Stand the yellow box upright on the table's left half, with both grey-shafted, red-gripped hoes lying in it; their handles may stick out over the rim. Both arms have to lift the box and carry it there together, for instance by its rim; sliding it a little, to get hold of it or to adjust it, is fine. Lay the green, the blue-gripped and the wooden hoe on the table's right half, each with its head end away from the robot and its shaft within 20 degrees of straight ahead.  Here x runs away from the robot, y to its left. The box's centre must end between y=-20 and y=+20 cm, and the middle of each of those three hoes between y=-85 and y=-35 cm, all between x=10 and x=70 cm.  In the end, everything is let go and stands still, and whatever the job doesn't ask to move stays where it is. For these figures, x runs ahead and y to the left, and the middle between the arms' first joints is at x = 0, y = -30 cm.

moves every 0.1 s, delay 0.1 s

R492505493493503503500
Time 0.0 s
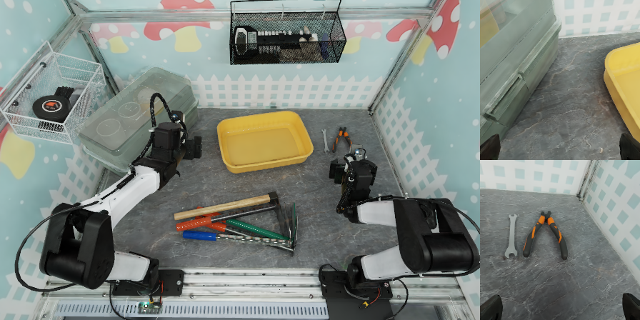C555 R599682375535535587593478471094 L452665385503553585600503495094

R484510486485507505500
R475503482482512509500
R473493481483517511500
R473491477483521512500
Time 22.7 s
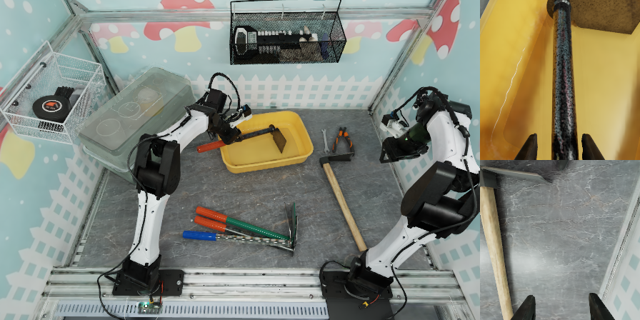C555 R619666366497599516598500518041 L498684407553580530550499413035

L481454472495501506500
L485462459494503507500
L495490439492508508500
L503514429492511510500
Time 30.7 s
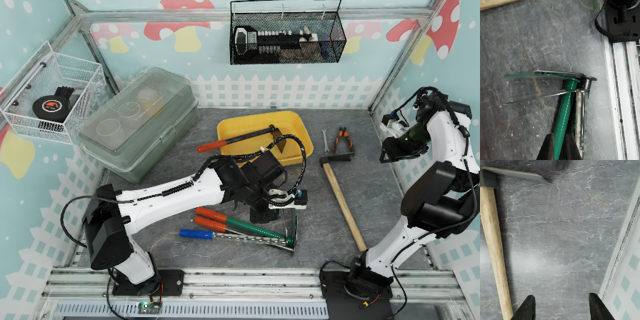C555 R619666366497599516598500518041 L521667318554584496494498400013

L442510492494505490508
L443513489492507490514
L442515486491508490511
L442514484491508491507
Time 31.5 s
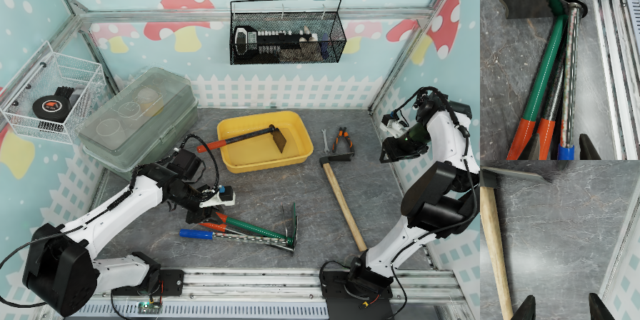C555 R619666366497599516598500518041 L482676320565575486495486401031

L489501482498509494500
L498500482497508496500
L500501484496505497500
L500501486496503498500
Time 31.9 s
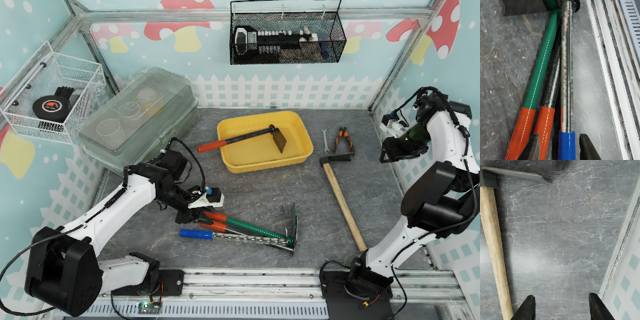C555 R619666366497599516598500518041 L479676319567573485489489401031

L500502487495502498500
L499501489496502499500
L500500493
L500499497
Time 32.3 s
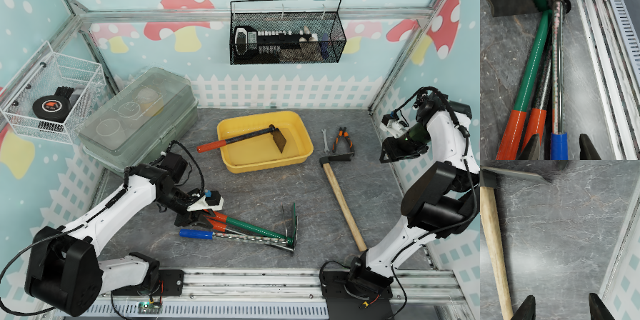C555 R619666366497599516598500518041 L479676316568571481487486402031

hold
hold
hold
hold
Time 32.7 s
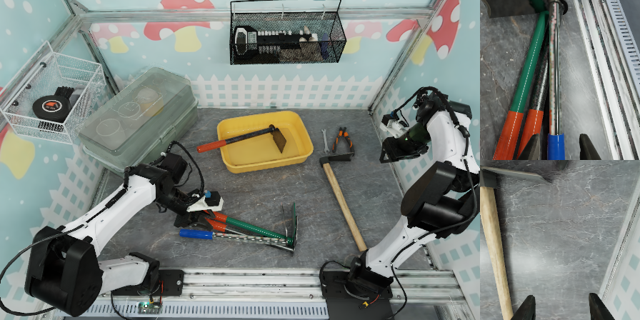C555 R619666366497599516598500518041 L479676316568571480486485402031

L509513503503499499500
L518526506506499498500
L523538503505498499500
L525541505504496500500
L519533509503495500500
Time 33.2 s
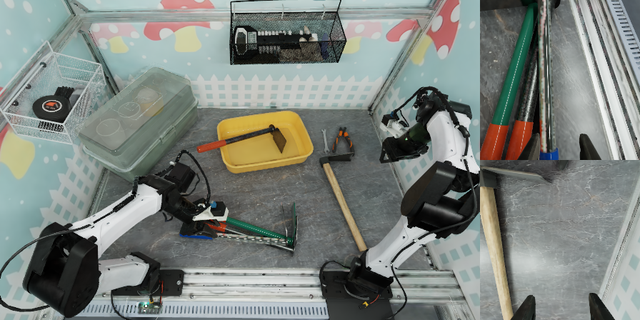C555 R619666366497599516598500518041 L484687311567570477482485403031

L512526511502494501500
L508518514504494501500
L506516512504495501500
L505518510503496501500
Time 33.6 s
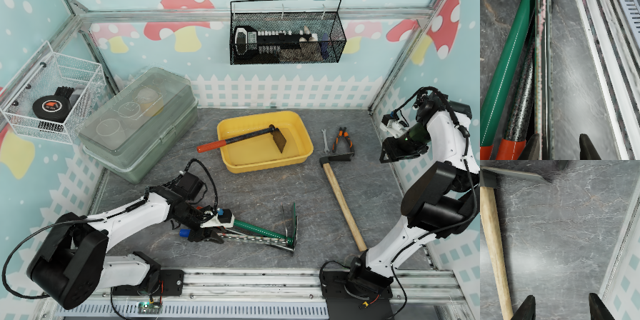C555 R619666366497599516598500518041 L487693310568570478485484402031

L504519509503496502500
L503519507502497502500
L501521504501497503500
L499518503500497504500
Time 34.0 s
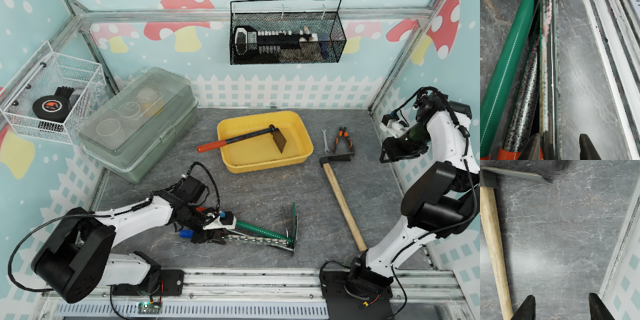C555 R619666366497599516598500518041 L488697311569569479485486402032

L498512503500497504500
L500506507502497503500
L500504507502497502500
L500504507502498502500
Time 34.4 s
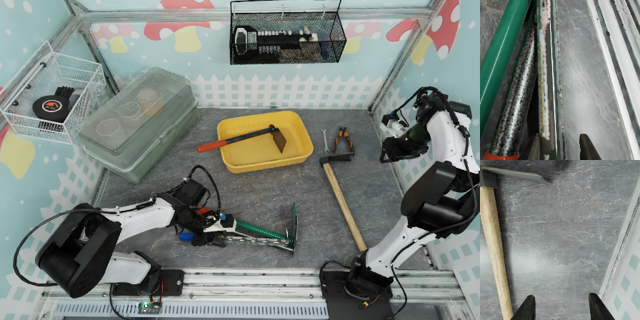C555 R619666366497599516598500518041 L488700310568570479486484402032

L499504506502498502500
L499504506501498502500
L499503504
L500502503
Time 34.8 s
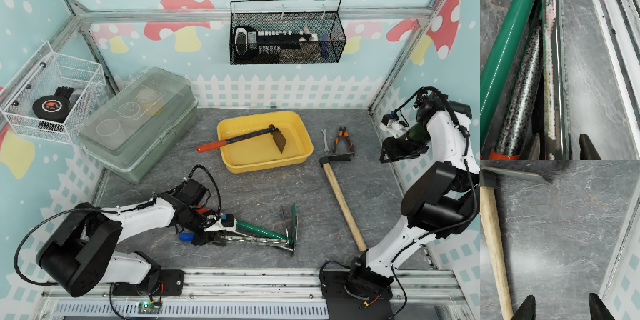C555 R619666366497599516598500518041 L488701311567571480487485402032

hold
hold
hold
hold
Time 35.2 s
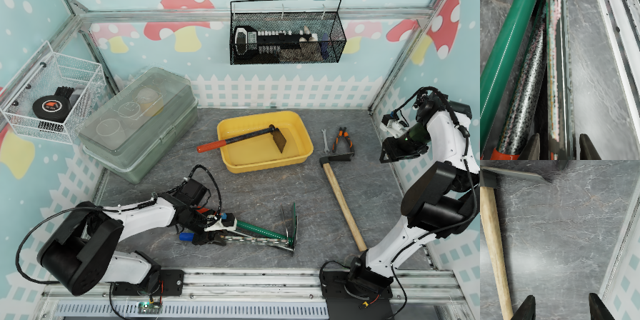C555 R619666366497599516598500518041 L488701311567572481488485402032

L500499499500500500469
L499500498499500500469
L498494498499500501482
L497488496498500501482
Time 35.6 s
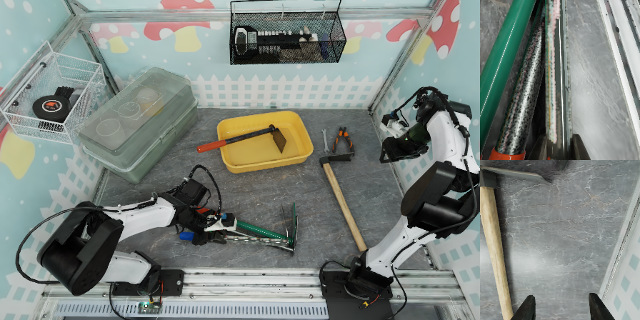C555 R619666366497599516598500518041 L488701311567572481488485402020

L497477494498501502481
L497467494498501502490
L498449494
L501433495498501498490
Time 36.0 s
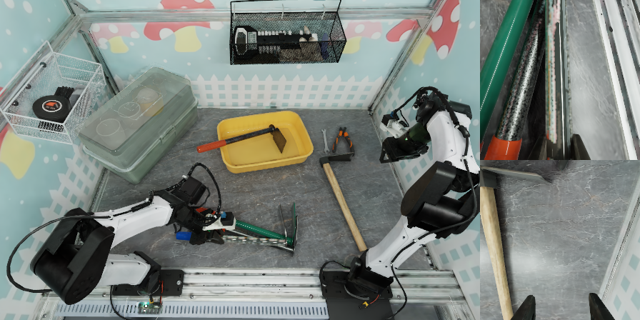C555 R619666366497599516598500518041 L485696310563575480490482402020

L505420499500502496490
L508416500501502494490
L521429512503499495490
L535443524506497496490
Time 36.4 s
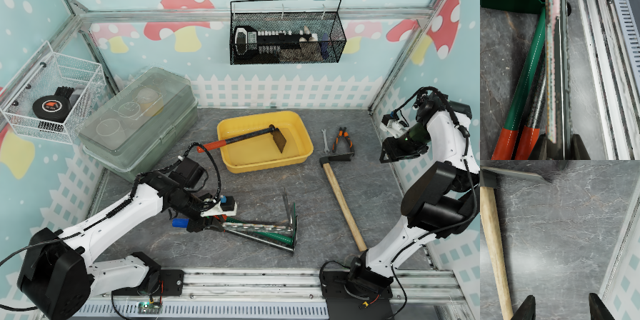C555 R619666366497599516598500518041 L488672315565575484490487401020

L547464536507495497490
L554478546508492498490
L557485553510490498490
L560483557513489497490
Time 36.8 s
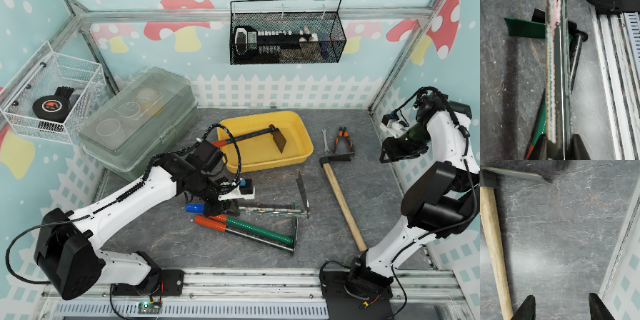C555 R619666366497599516598500518041 L500669323561578488494489401020

L563480561515489495490
L565478563517489494490
L561492559517491492490
L556505555516492491490
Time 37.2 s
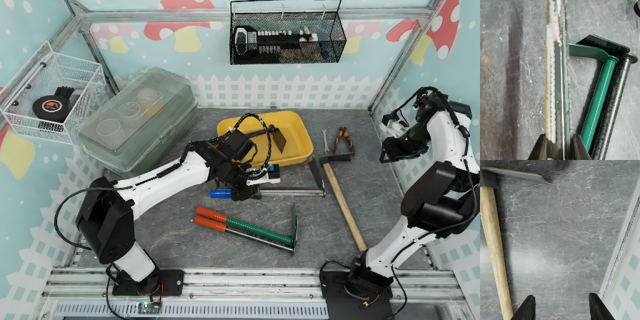C555 R619666366497599516598500518041 L518672340557582501505498400020

L542524541513494491490
L533535532511496491490
L524535521509498491490
L519535514507500493490
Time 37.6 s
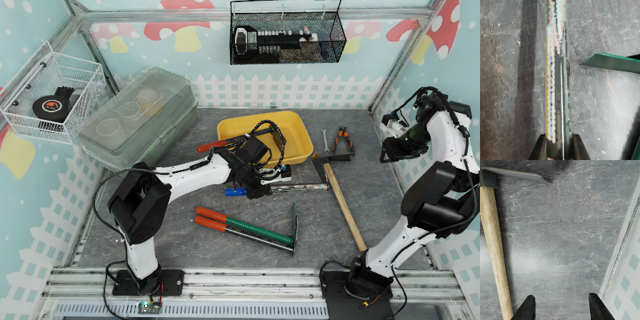C555 R619666366497599516598500518041 L524687347555583507510502400020

L519514513507501492490
L520494513508501490490
L521480513509501489490
L518479511508501490490
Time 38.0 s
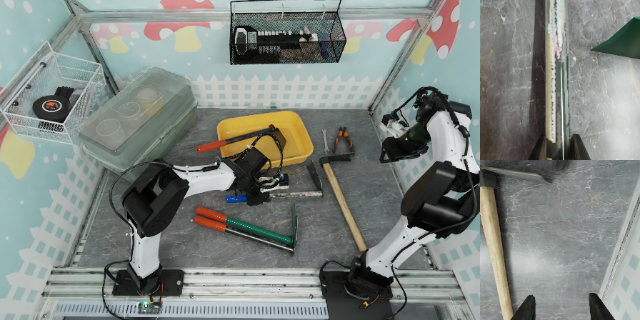C555 R619666366497599516598500518041 L525698348554584507511502401020

L516481508507501491490
L515482507506502492490
L513483507506501493490
L510485506504501494490
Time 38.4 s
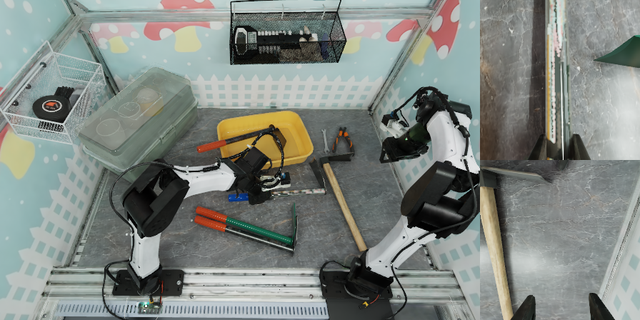C555 R619666366497599516598500518041 L527697349557582510510505401020

L508487504503501495490
L505489503502501496490
L504490501501501497490
L503491500
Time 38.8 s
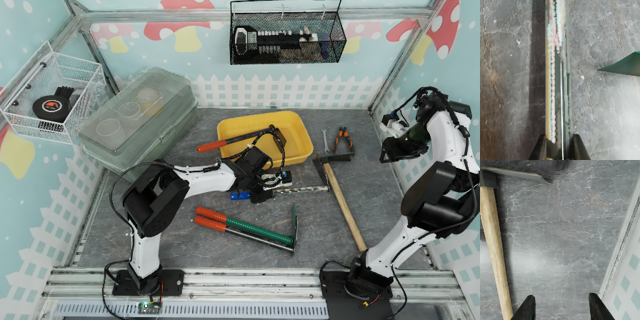C555 R619666366497599516598500518041 L528696350559580511510507401020

L502493500
L501494501
L501496501
L500498501
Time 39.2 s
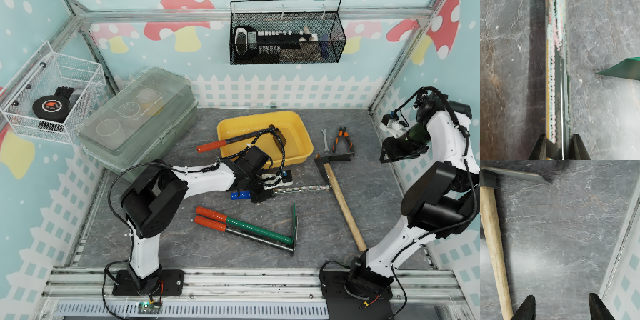C555 R619666366497599516598500518041 L529694350560579511510506401020

L500498502
L500498502
hold
hold
L499501499
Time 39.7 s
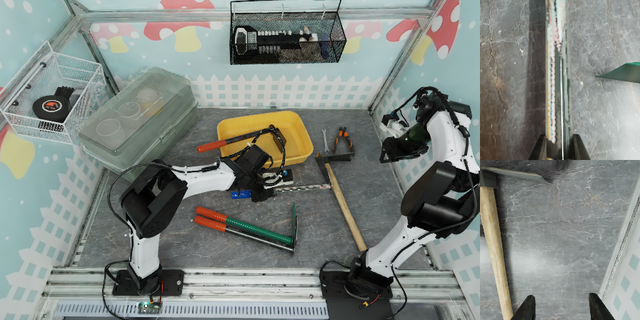C555 R619666366497599516598500518041 L529694350561578511510507401020

L499502499
L499502499
L499501499
L499501499
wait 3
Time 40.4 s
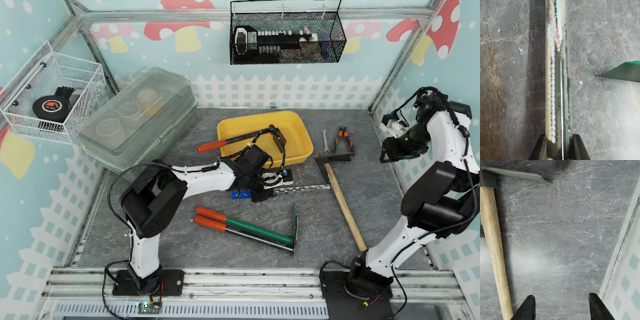C555 R619666366497599516598500518041 L529694350561579511510507401020

R493502499499506500500 L501509501501500500490
R485503498498511501500 L503518502502500499490
R474505494497517502500 L503524502
R468505491497522502500 L501532501
R466502489497526501500 L498538498498500502490
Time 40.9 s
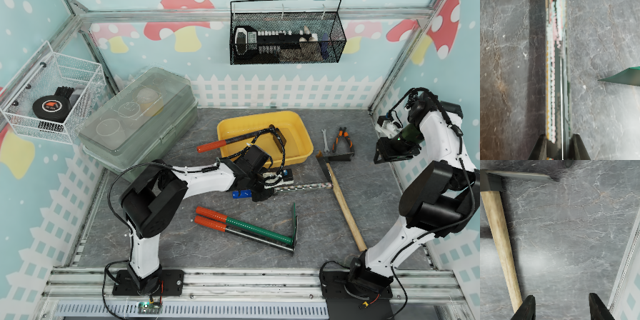C555 R612669365496599511600504508041 L530694351563576514510509401020

R467499490498529501500 L497543496497500504490
R468500491498531501500 L496537496497500504490
R469502490498532501500 L496529496498500503490
R469503490497532501500 L497522497
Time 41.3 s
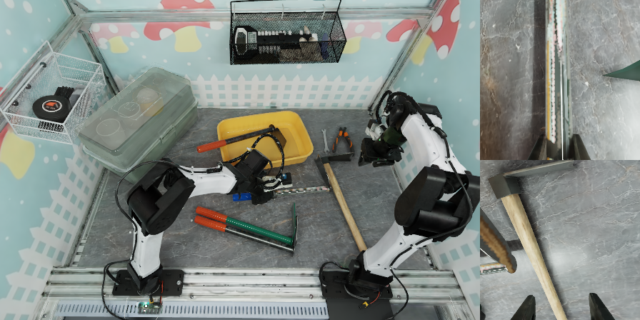C555 R601670363496600509599505487041 L530699351562578512510508401020

R469503490498532501500 L498520497
R469502491498532501495 L496522496498500503516
R469503490498532501495 L495523494497500504516
R469502491498532501500 L493509492496500505514
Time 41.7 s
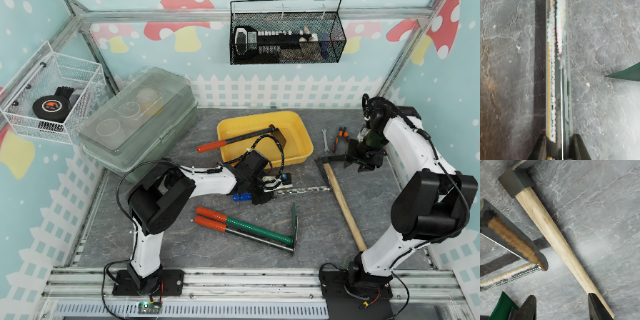C555 R588672361495600505590506458037 L531699352564575514510510401034

R469503490497532501500 L488499487494499508500
R470502491497532501500 L485483484493499509500
R471503490497532501500 L484465484494499508500
R472503490497531501500 L481453483495499507500
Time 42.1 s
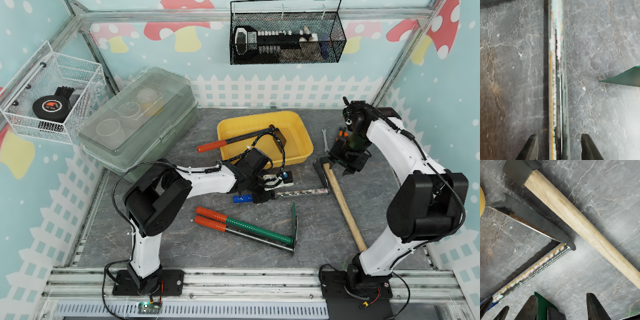C555 R578674360495600503578506438037 L531694350564576513509509401034

R472504490497531501500 L477453481494499509500
R473503491497531502500 L471459476493499510500
R473504491497532502500 L468464473492499511500
R465506489496532503500 L459478465491504509500
